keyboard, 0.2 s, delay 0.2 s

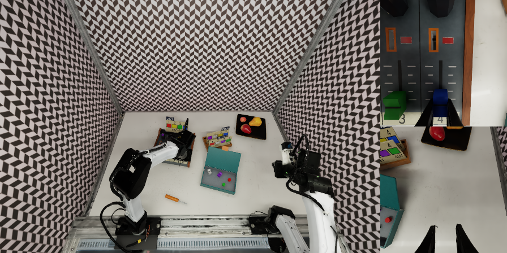R 402 692 341, 0 76 65, 100 0 1, 24. L -37 822 457, 7 94 35, 98 -1 -18, 16. Camera 879, 0 77 64, 100 0 0

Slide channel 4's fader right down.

L> d2 r1 l1 x16
